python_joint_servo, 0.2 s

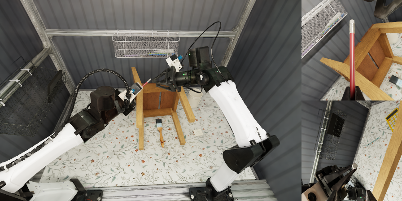R joints 21 95 116 -55 -46 38, 340 -49 425, 28 88 -39, 29 -46 -84, 35. L joints -42 71 69 -12 -11 31, 328 52 368, 83 -50 -23, -54 -65 -53, 5. Camera -121 -5 805, 68 -3 -73, -2 -100 2
right.servo_j([0.365, 1.663, 2.029, -0.967, -0.800, 0.668])
right.gripper.move(0.035)
left.servo_j([-0.739, 1.241, 1.207, -0.207, -0.195, 0.537])
left.gripper.move(0.005)

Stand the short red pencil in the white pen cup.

right.servo_j([0.401, 1.702, 2.012, -0.882, -0.772, 0.706])
left.gripper.move(0.000)
